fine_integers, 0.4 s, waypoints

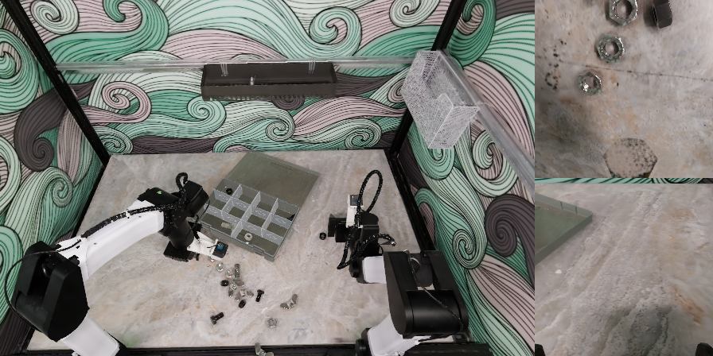R 387 -309 76, 90 -2 -44, -2 -100 1, 93. L 263 147 105, 5 -2 -100, -96 27 -5, 15. Camera -131 -66 881, 65 0 -76, -2 -100 -2
38700,-30896,7591,26558,-152,16461,9260,26258,14715,10468,-18801,24887,-744,1475

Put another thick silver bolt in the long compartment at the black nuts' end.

38701,-30894,7594,26549,-150,16478,9260,42776,13326,10048,-15915,26030,-1548,0
